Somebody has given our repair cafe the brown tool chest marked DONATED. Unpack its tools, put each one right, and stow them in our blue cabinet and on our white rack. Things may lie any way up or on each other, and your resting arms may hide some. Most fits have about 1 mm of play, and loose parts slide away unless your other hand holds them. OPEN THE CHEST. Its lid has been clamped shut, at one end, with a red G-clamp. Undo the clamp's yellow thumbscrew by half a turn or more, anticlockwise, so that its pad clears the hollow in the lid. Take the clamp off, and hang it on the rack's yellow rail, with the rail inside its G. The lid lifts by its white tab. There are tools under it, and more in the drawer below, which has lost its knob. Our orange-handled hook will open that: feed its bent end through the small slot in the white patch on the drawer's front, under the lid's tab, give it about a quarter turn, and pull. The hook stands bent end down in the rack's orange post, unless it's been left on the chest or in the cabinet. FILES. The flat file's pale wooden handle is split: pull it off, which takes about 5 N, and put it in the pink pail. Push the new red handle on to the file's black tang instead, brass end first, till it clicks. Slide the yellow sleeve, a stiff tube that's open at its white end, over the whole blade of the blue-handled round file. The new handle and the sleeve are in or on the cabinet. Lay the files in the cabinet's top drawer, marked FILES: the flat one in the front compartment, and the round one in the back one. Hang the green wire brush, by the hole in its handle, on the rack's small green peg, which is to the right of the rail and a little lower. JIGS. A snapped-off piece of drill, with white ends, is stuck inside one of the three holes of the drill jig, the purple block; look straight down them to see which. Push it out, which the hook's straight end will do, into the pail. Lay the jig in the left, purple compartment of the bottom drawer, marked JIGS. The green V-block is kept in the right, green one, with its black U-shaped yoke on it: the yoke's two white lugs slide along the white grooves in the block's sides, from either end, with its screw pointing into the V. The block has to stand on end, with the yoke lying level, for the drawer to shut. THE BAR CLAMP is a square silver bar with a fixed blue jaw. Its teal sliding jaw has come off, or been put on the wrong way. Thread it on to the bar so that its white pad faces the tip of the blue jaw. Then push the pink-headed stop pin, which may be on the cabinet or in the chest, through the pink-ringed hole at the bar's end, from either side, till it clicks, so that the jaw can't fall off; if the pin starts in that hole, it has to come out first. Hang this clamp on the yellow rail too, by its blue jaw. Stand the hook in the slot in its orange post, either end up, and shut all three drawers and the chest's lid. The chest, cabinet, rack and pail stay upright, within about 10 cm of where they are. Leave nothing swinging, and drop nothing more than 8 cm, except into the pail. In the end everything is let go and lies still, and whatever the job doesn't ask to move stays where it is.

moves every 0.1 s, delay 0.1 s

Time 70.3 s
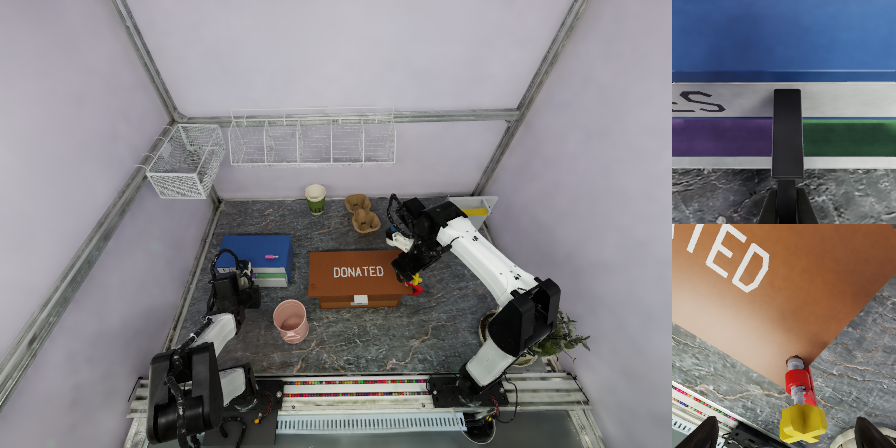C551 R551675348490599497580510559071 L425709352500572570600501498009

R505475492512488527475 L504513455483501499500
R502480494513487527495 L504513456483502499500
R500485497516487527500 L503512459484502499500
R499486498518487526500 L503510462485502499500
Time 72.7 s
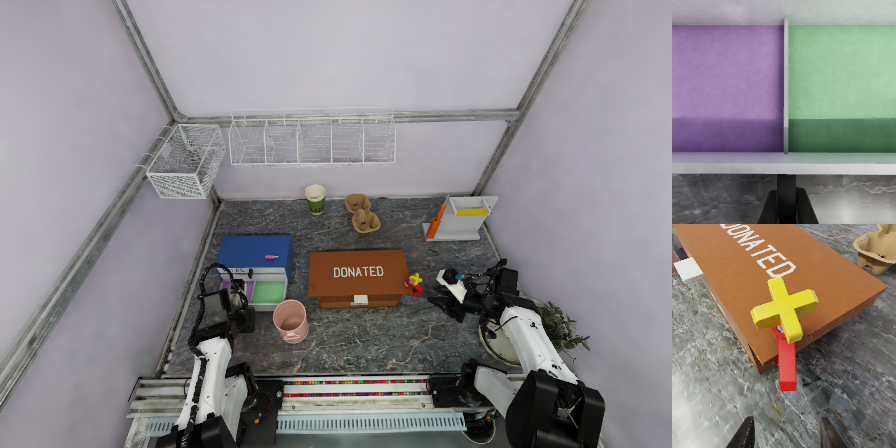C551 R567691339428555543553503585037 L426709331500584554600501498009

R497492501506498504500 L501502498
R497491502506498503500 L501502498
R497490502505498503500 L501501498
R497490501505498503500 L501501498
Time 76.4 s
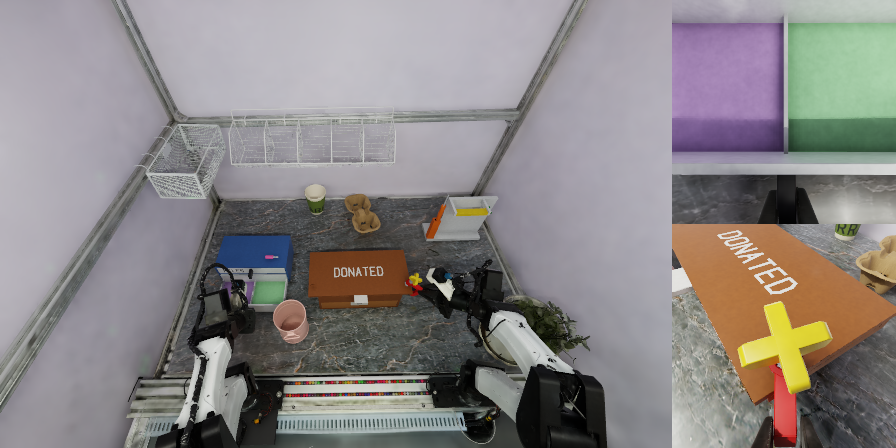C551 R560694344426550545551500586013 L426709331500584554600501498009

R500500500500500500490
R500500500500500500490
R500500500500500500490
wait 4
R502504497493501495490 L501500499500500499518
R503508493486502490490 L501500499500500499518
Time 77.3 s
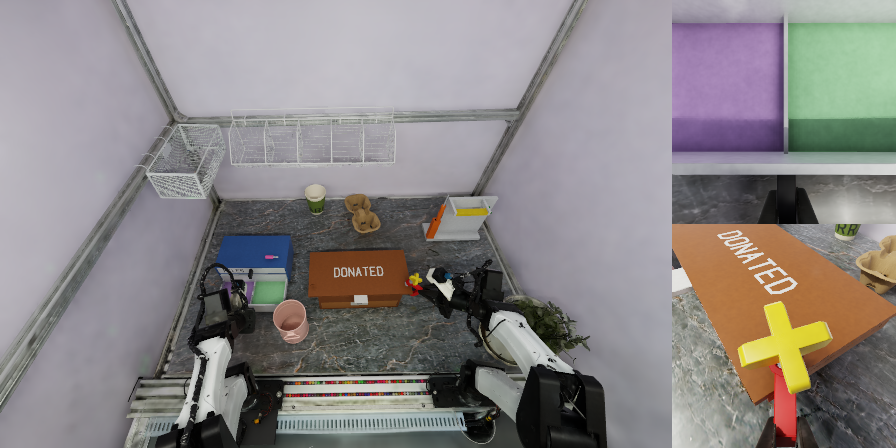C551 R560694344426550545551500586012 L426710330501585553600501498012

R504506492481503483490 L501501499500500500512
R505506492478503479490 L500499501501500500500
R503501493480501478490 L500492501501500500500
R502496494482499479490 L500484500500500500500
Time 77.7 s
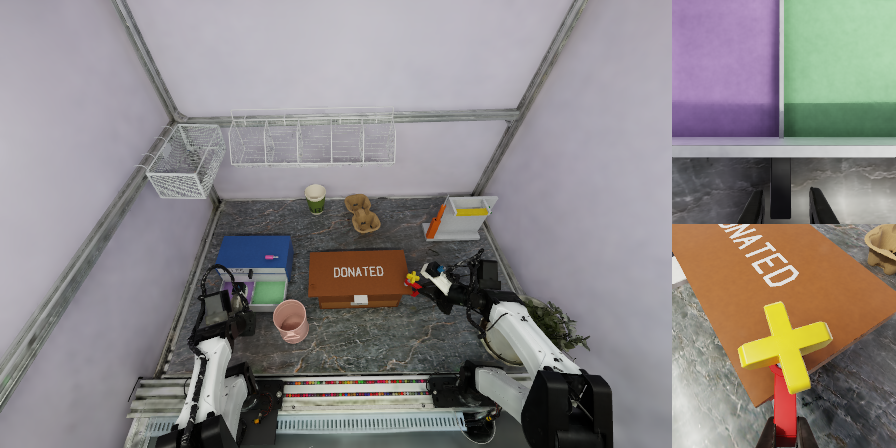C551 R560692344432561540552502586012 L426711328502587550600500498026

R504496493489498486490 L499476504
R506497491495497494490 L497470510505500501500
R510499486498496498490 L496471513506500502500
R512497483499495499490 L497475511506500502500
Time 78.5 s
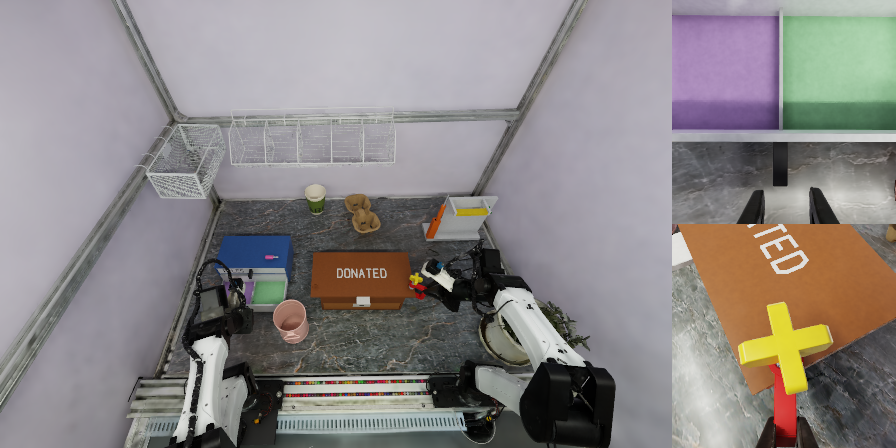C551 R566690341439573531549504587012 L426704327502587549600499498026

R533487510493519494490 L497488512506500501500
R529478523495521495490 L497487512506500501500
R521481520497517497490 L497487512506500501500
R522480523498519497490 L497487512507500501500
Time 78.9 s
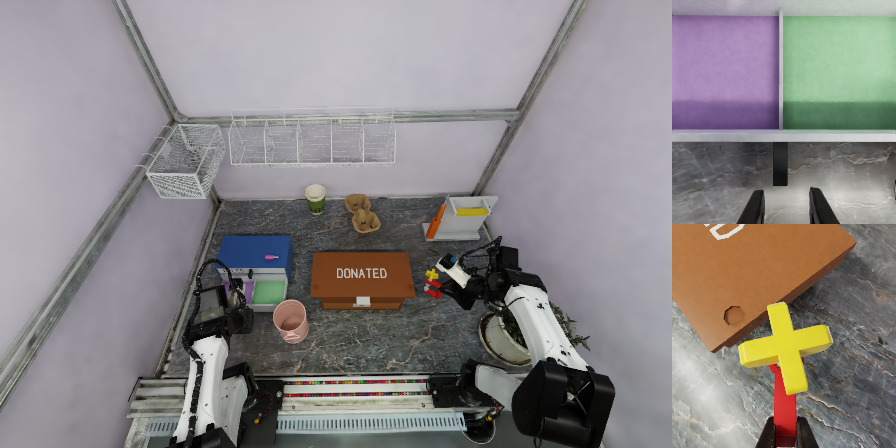C551 R576688344451579536565506576012 L426704327502587549600499498026

R525479525498522498490 L498488511506500501500
R523479525500519498490 L498491509505500501500
R525475529502521498490 L499494507503500500500
R527474531502523498490 L500497505
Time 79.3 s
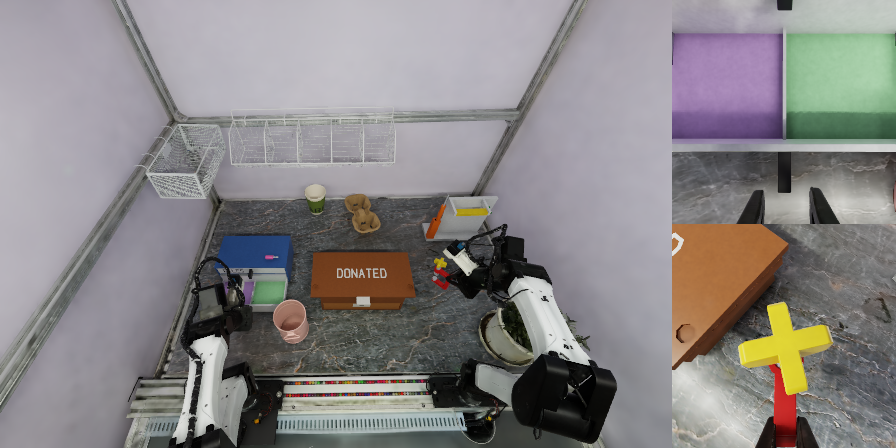C551 R582684350460582541577507563012 L426702329501586552600501498026

R523476528503519498490 L501499502
R525473531504521498490
R527472532505523499490
R530469536506525499490
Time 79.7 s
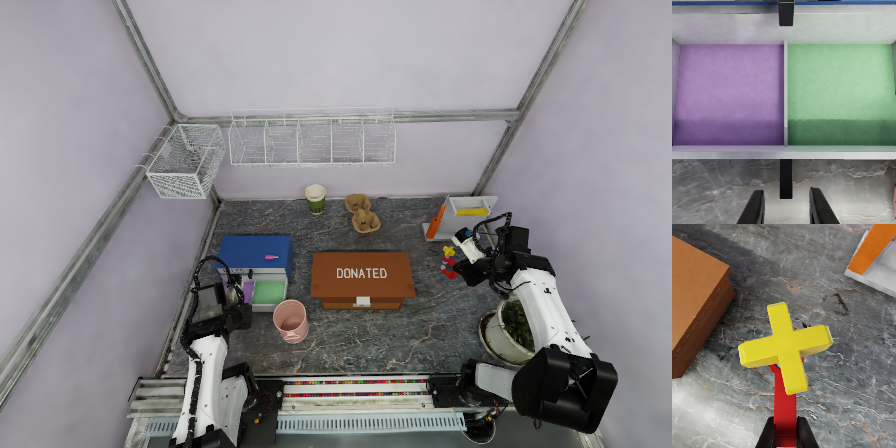C551 R588680357470583547588506547012 L426701330501585553600501498026

R532466539508526499490
R532466539509526500490
R532465539510525500490
R531466539511524500490
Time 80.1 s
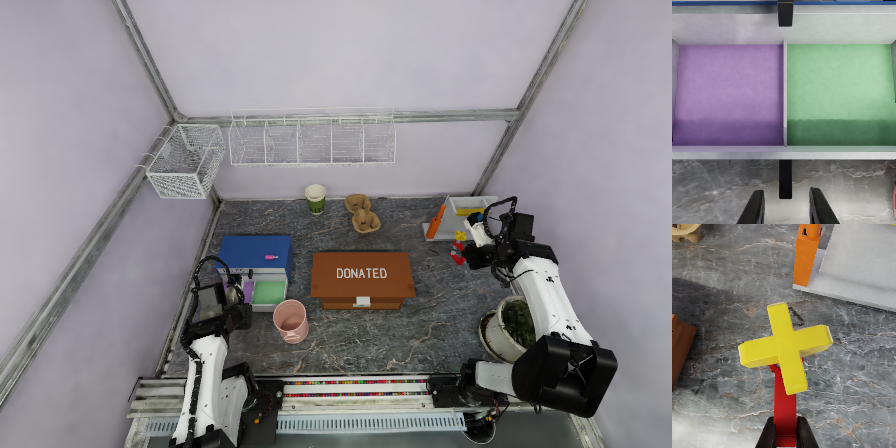C551 R595674366482582555597505525012 L426701330501585553600501497026

R530466538511522500490
R524471529510517500490
R516475529508511499490
R510479528507506499490
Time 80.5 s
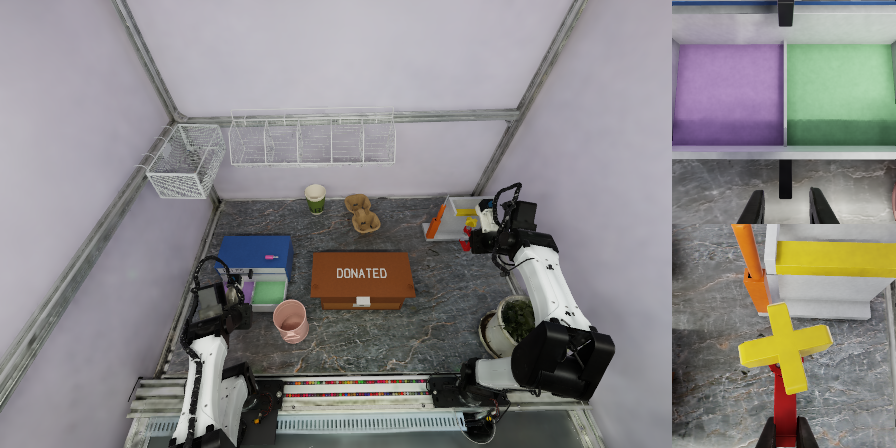C551 R602670375492579560600505506012 L426701330501585553600501498026

R508481529507503498490
R505483526507501498490
R503482523507500498490
R502480522507500497490
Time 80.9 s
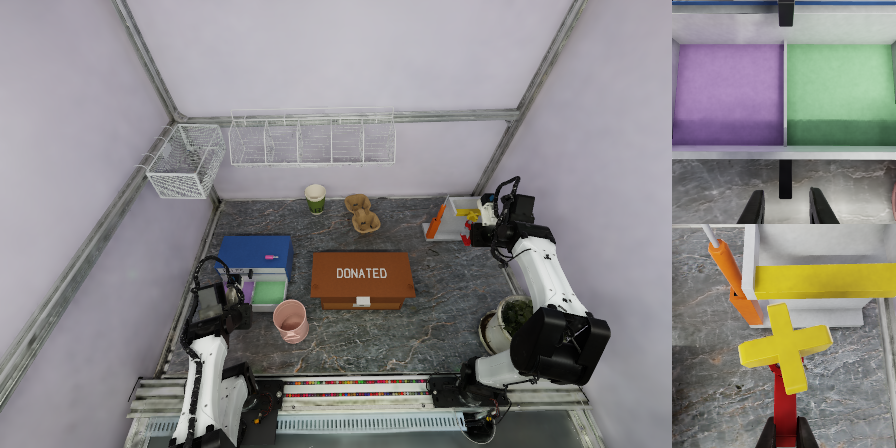C551 R603670380494580560600506503012 L426701330501585553600501498026

R503480521507500497490
R503480520507500497490
R503481519507501498490
R503482520506501498490
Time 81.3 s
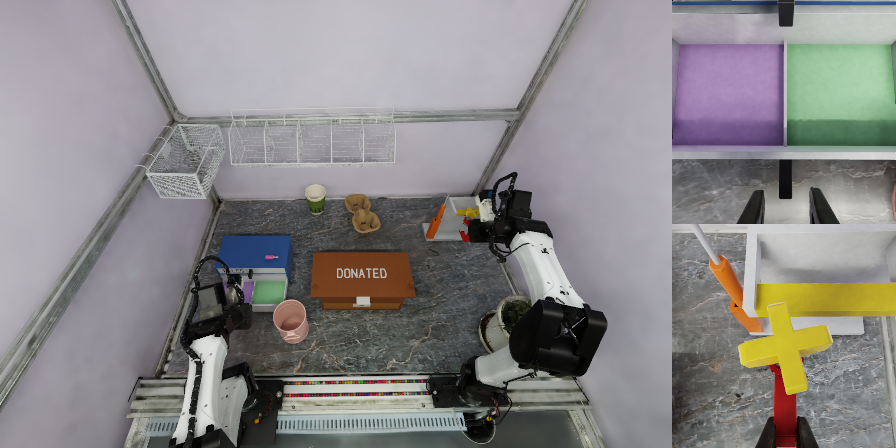C551 R603670384494579561600506503012 L426701330501585553600501498026

R502482517506500498490
R503482514506500498490
R503483510506500498490
R503483510506500498490
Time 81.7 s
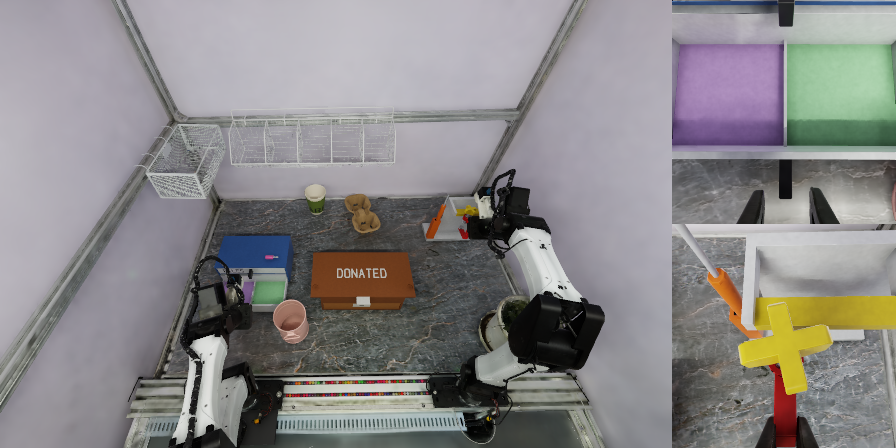C551 R603670386494579561600506503012 L426701330501585553600501498026

R502483510506500498490
R503483510506500498490
R502485508506500498490
R502490506504500498490
R501496503
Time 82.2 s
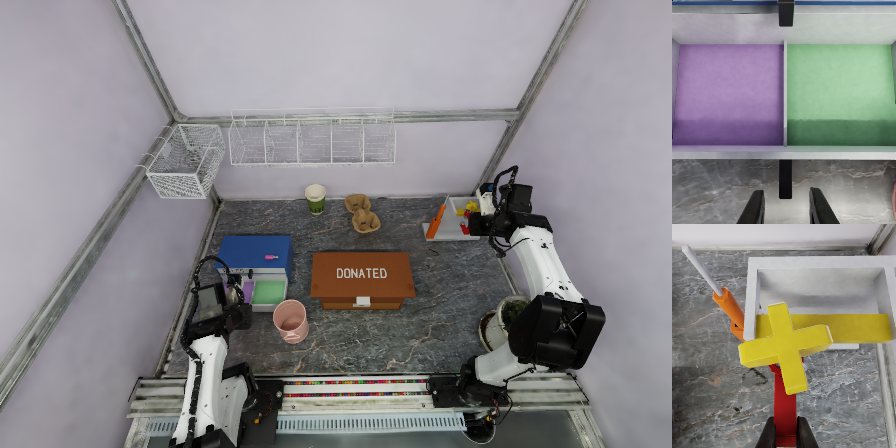C551 R604666388494577564600505503012 L426701330501585553600501498026

R500497501
R500498501
hold
hold
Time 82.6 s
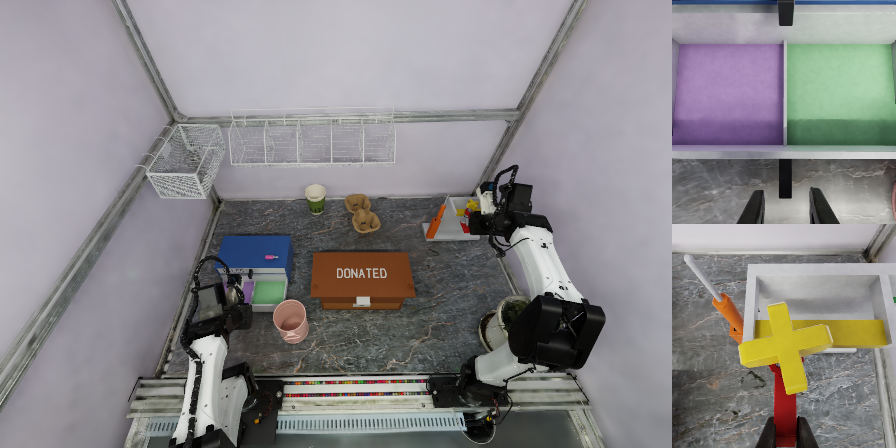C551 R604666389495576565600504503012 L426701330501585553600501498026

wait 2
R499499501
R498499502
R496499503
R496501504
R497503503
R499504501
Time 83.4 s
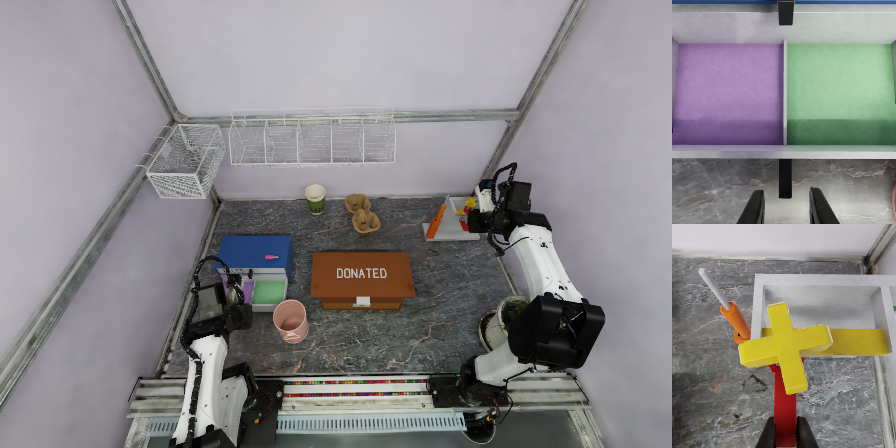C551 R603664390495575566600503504012 L426701330501585553600501498026

R500504500
R500503500
R500503500
R500503500
R500503500
R500502500
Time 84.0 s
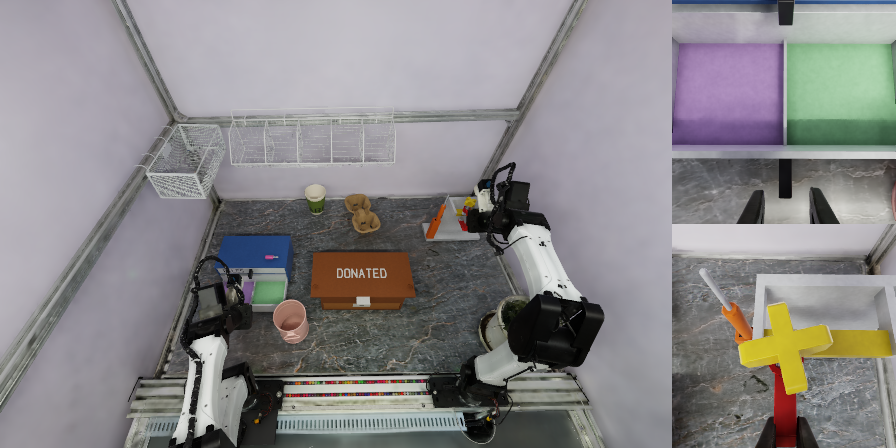C551 R602665390495576565600503504012 L426701330501585553600501498026

hold
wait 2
R500500500
R501501501
R501501502
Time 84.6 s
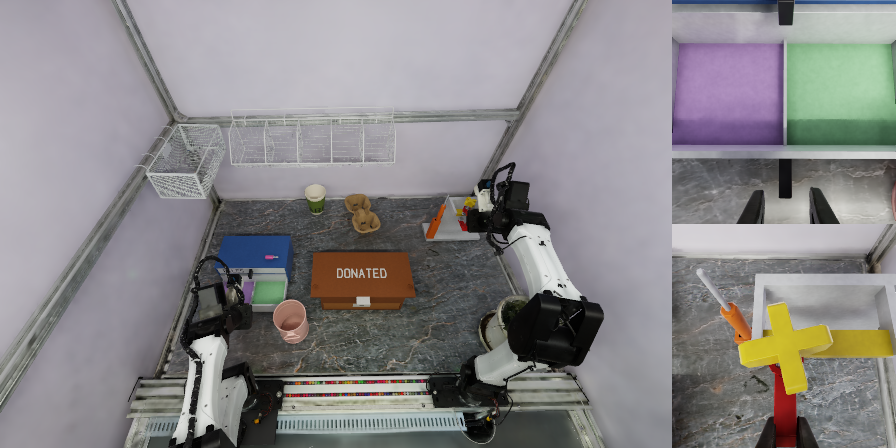C551 R602665390495576565600504504012 L426701330501585553600501498026

R501501503
R501501503
R501501503
hold
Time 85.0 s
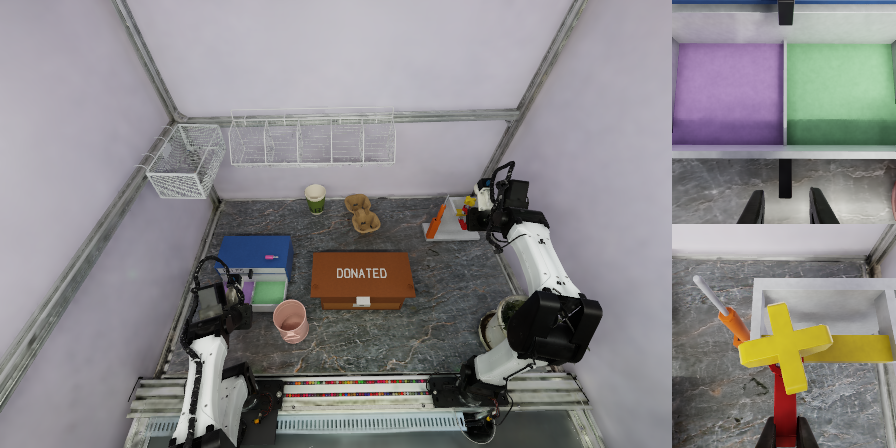C551 R603665392495576565600504504012 L426701330501585553600501498026

hold
hold
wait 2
R500500503
R500500506
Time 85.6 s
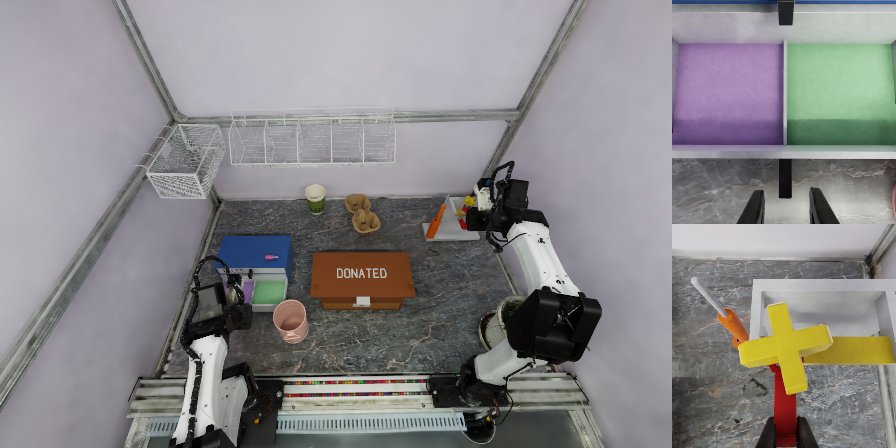C551 R603665392495576565600504504012 L426701330501585553600501498026

R500501508
R499502508
R499502508
R499501509
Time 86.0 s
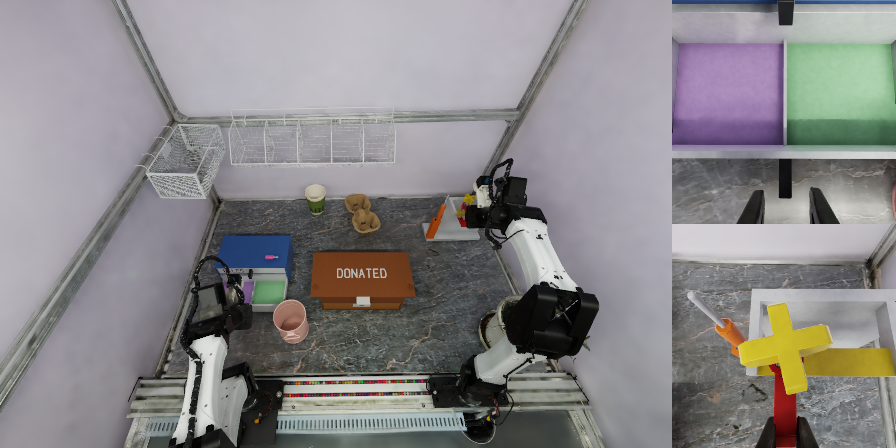C551 R603665395495576565600504504012 L426701330501585553600501498026

R500501509
R500501508
R500501508
R499501509
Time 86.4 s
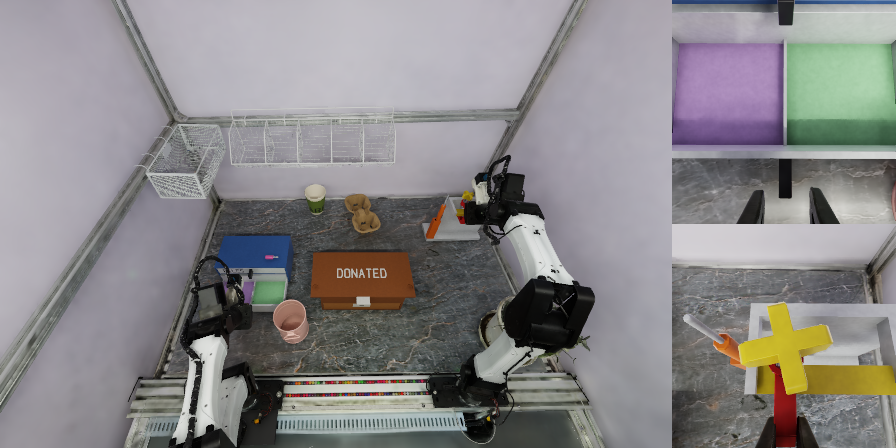C551 R603665398495575565600504504012 L426701330501585553600501498026

R499502509500501500490
R499505509
R500509505
R501510504
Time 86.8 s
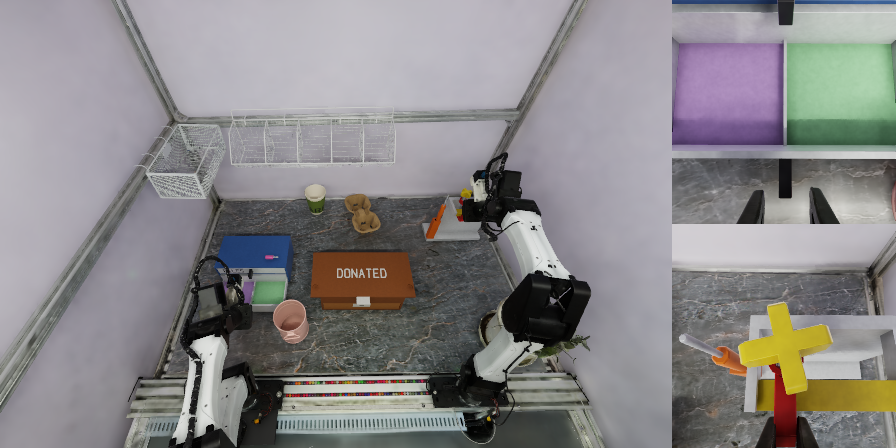C551 R602666401495576565600504504012 L426701330501585553600501498026

R501509503
R501512502
R500515501
R500515500
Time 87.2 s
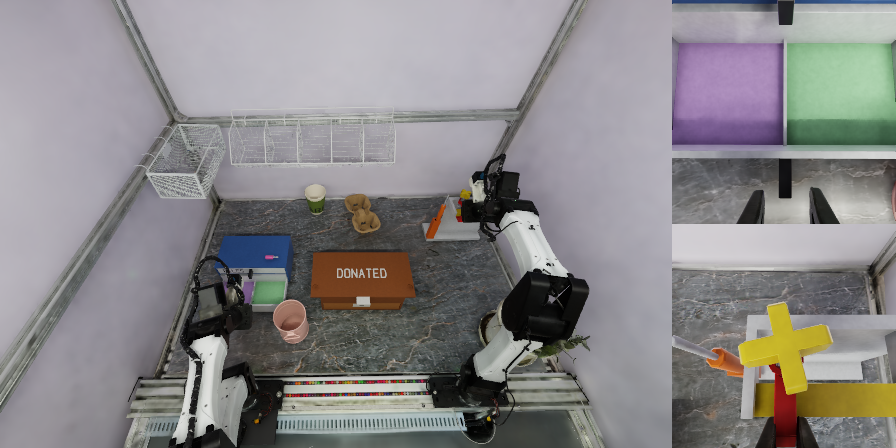C551 R602667401495576565600504503012 L426701330501585553600500498026

R500513499500500500490
R500509499
R500505500
R500505499
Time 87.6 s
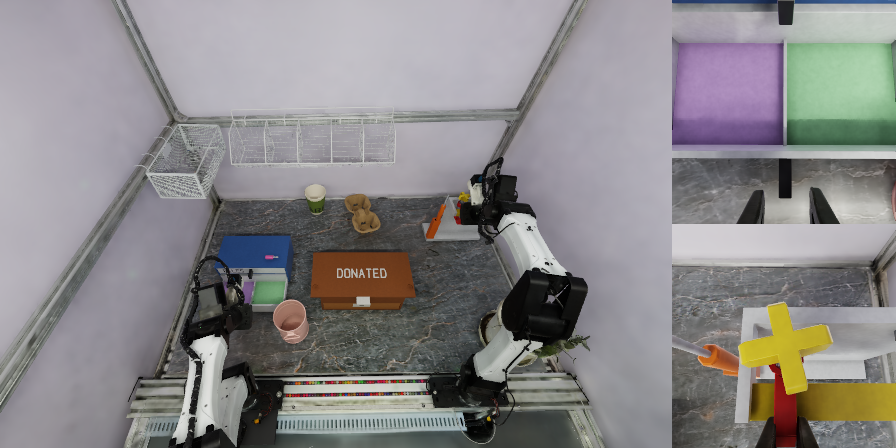C551 R603670401495576565600504503012 L426701330501585553600500498026

R500505499
R500505499
R500505499
R500504499
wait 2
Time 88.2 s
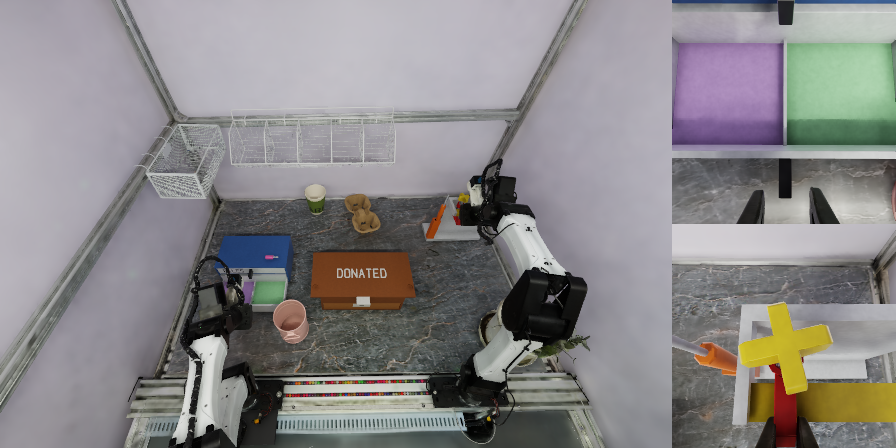C551 R603671401495576565600504503012 L426701330501585553600500498026

hold
hold
hold
hold
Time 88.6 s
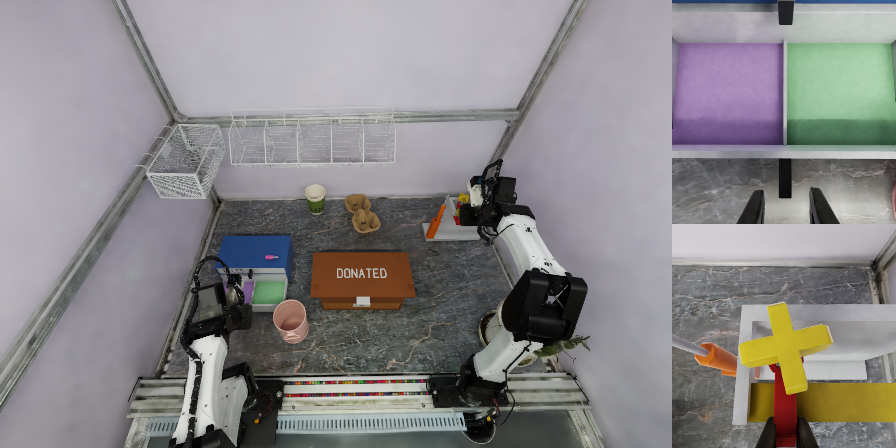C551 R603671401495576565600503503012 L426701330501585553600500498026

R500501499500500501518
R500501500500500501518
R500500499499500500515
hold
hold
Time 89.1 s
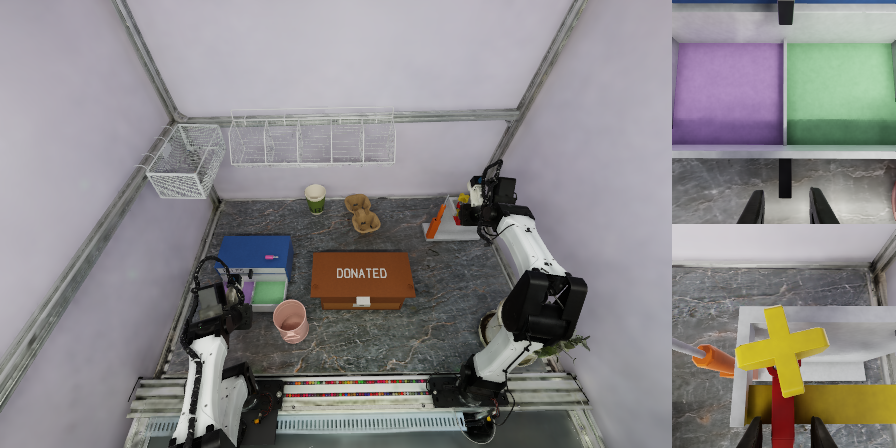C551 R603671402496575566600503503028 L426701330501585553600500498026

hold
hold
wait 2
R500498501
R500498502
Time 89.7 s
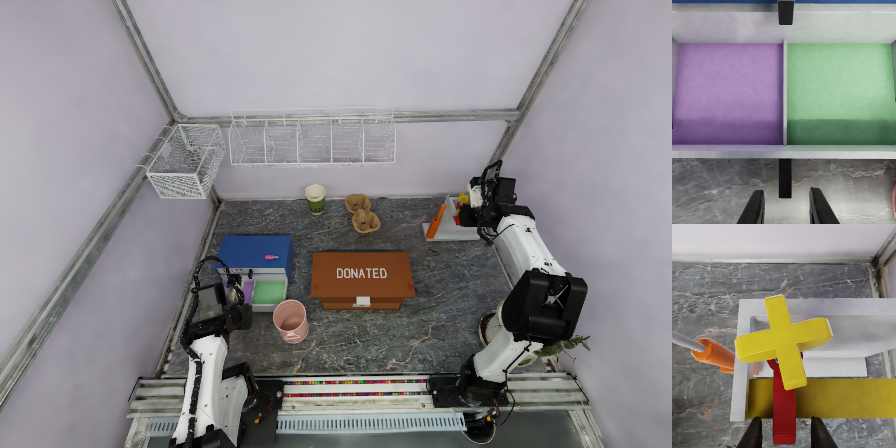C551 R603672401496576564600503503028 L426701330501585553600500498026

R500499502
hold
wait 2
R500495493 L508490495497501499500
R499489486499499501500 L516480490493501498500
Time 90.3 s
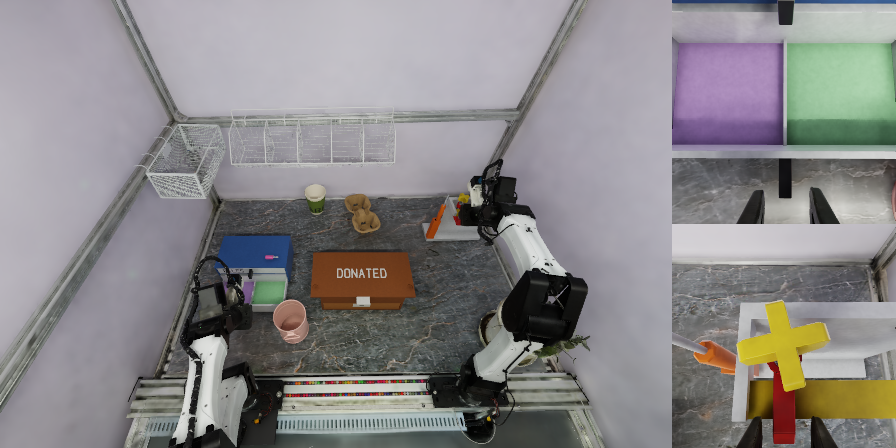C551 R603671401496576565600503503028 L426701330501585553600500498026

R500486484 L523468491493502497500
R500481483 L524460495494501498500
R499477485 L524462495494500499500
R500477487503499500500 L526467493493500499500
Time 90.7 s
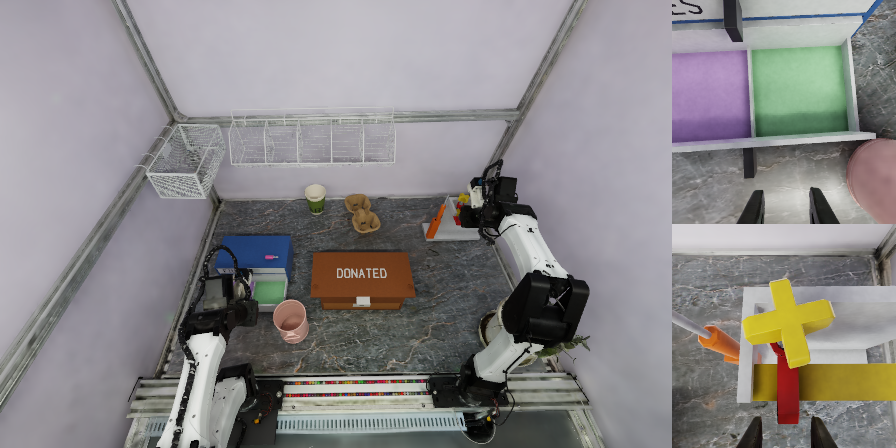C551 R602670398495578562600504503028 L434691329507587549599497490026

R501480488503499500500 L527471493492499500500
R501482489503499500500 L526474495492498500500
R501485491503499500500 L527476497494497501500
R501486493503499500500 L528478499496495502500
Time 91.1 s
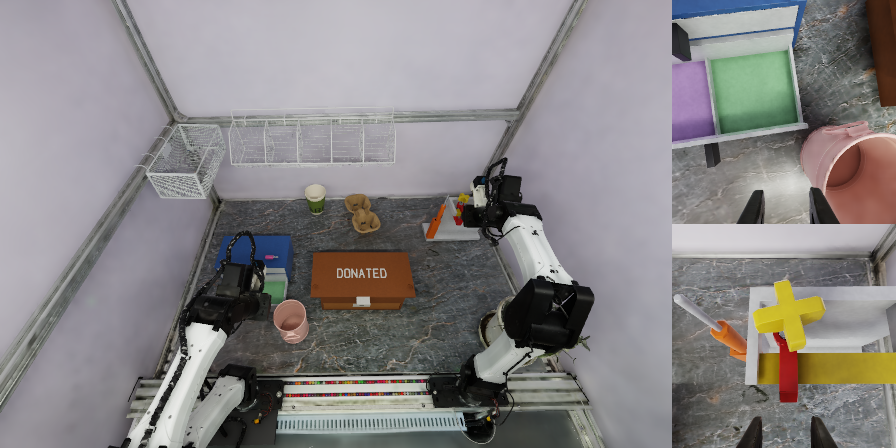C551 R602667396495578563600504503028 L446682328512590543598495483026

R501488495503499500500 L530479500497495503500
R501489495 L531481502499494503540
R501489495 L532482505500493502540
R501489495 L533485505501493502540
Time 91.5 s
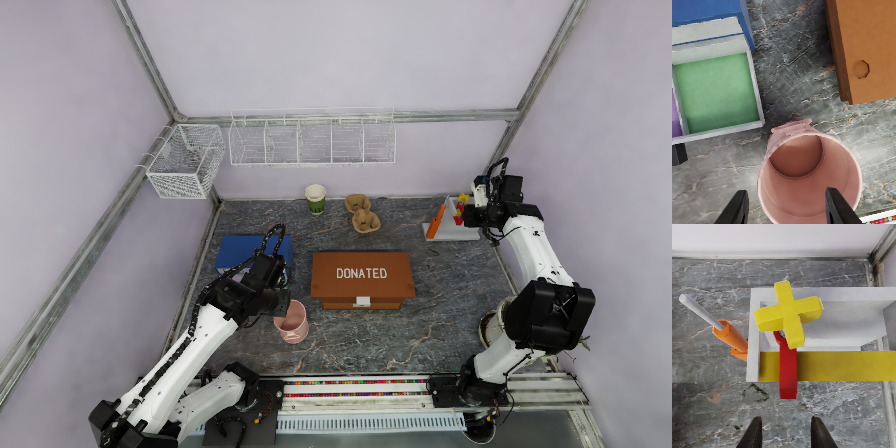C551 R602667396495577563600504503028 L458677328513592538598495479045

R500491496 L522486506503493502523
R499495498 L523488506504493502513
L527491506504492502500
R500503500 L536491506505493502500
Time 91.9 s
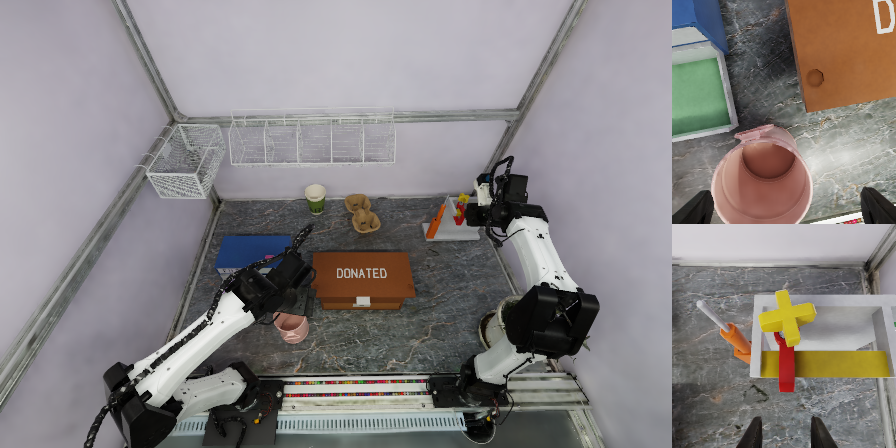C551 R602663395495575565600504504028 L470675328511593536598496479088

R500504500 L528492507505493501500
R500504500 L527493508506492500500
R500503500 L531494508507491500500
R500503500 L540496508507491500500
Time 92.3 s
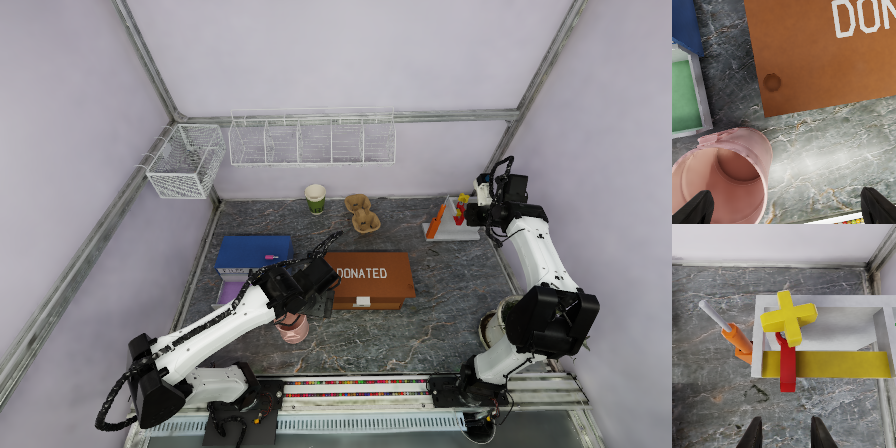C551 R602663395495575565600504504028 L481676327509593537598499480088

R500503500 L533496508507492499500
R500503500 L530499509508491499500
R500503500 L531501508508491499500
R500503500 L540504507509491499500
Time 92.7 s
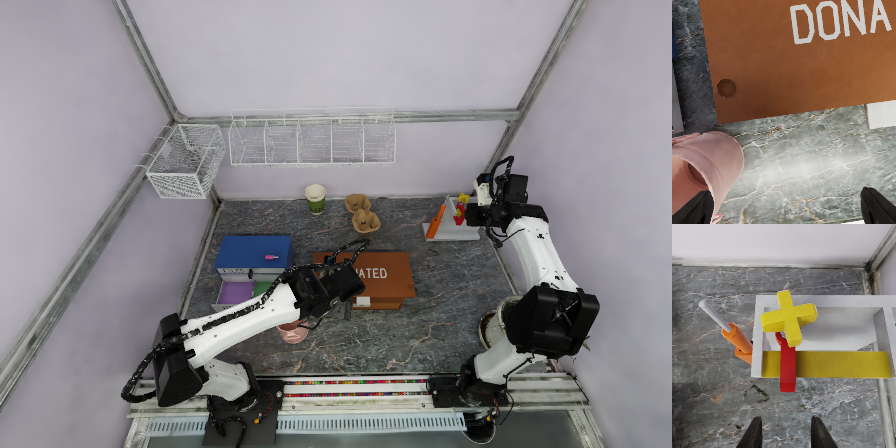C551 R602663395495575565600504504028 L493678327507592539599500484088

R500503500 L532502507508492499500
R500503500 L530505508508491498500
R500503500 L530507508509490498500
R500503500 L537512507509490498500
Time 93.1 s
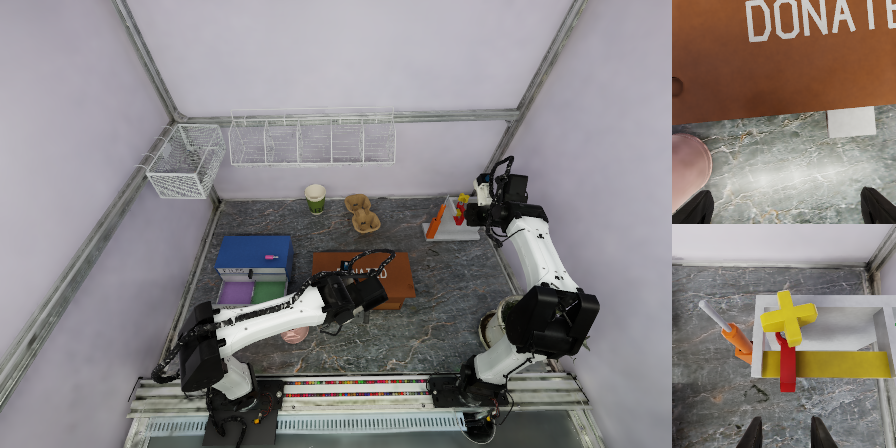C551 R602663395495575565600504504028 L503682327505591542599500488088

R500503500 L528508506508492498500
R500503500 L525510507508493498500
R500502500 L523510508508494498500
R501502500 L523510508508495499500
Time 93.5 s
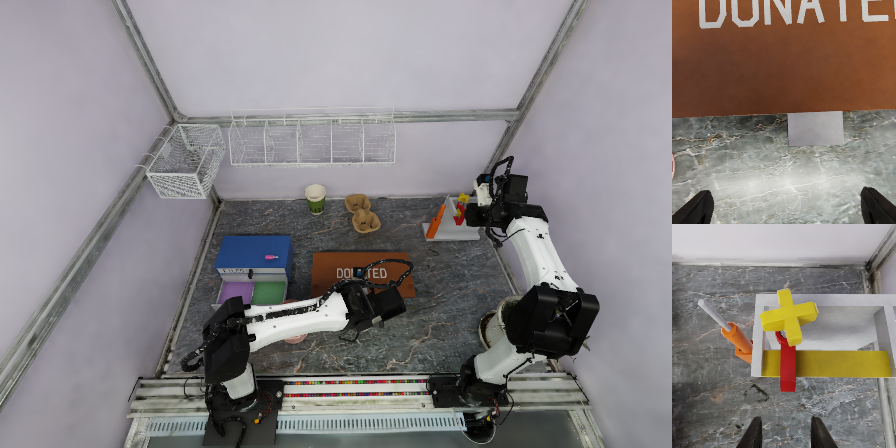C551 R602663394495576565600504504028 L512688326503589545600500493088

R501502500 L517512513506496500500
R501502500 L511508519506497500500
L508504521506498500500
L505502522505498500500
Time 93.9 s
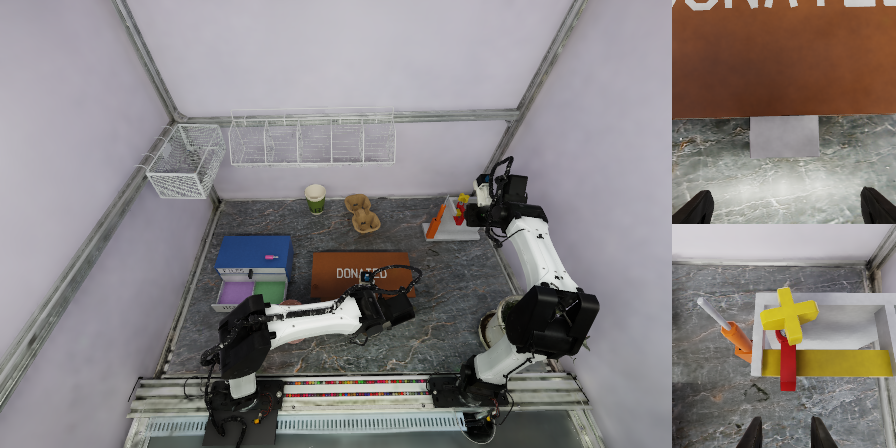C551 R602663394494576565600504504028 L517694327503588547600500495088

L502501521505499501500
L501501519505499502500
L500501516504500502500
L499503515504500503500
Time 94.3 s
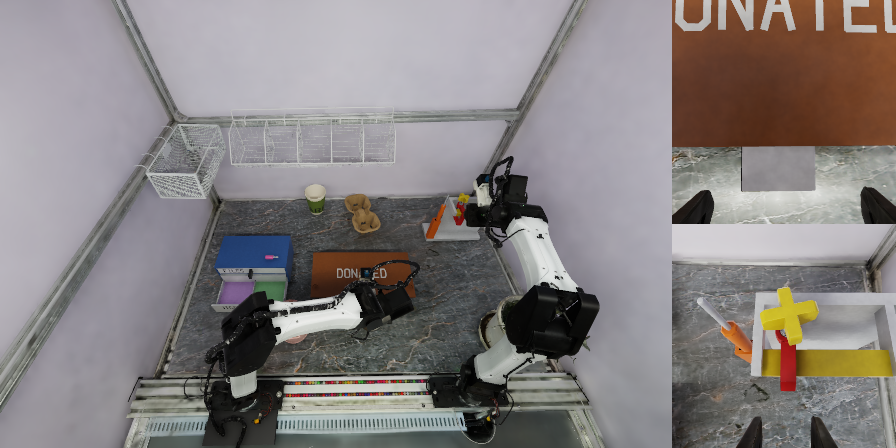C551 R602663394494576565600504504028 L518695331504588548600498497088

L498503516504500503500
L497504515503499504500
L496504513503499504500
L497503510503500504500
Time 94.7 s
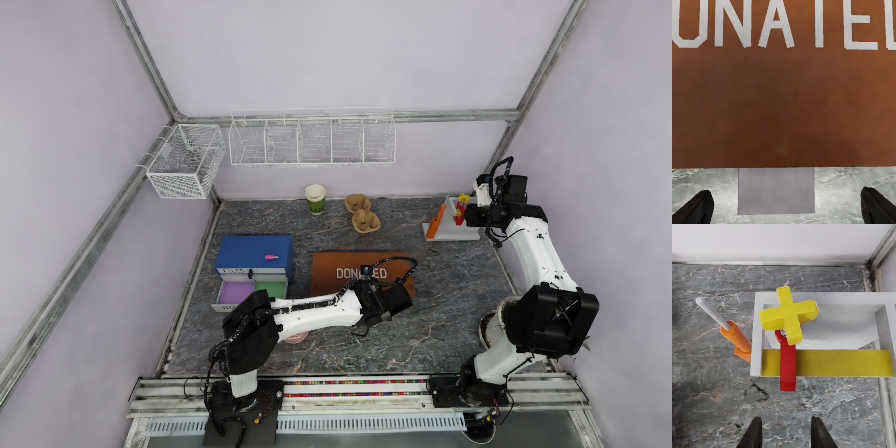C551 R602664394495576565600504504028 L518696333504588548600498497088

L498500508503500503500
L498500507503500503500
L497500507503500504500
L497500507503500503500
